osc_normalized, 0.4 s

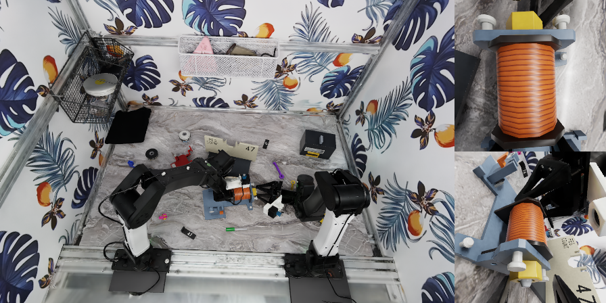R 264 -118 58, 26 95 -20, 44 6 90, 43. L 247 0 53, 1 -43 -90, -99 -15 6, 33. Camera -144 17 936, 56 0 -83, 3 -100 2

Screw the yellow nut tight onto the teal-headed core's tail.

[0.003, -0.003, 0.000, 0.000, 0.000, 0.000, 0.05, -0.002, 0.002, 0.000, 0.000, 0.000, 0.000, 0.30]
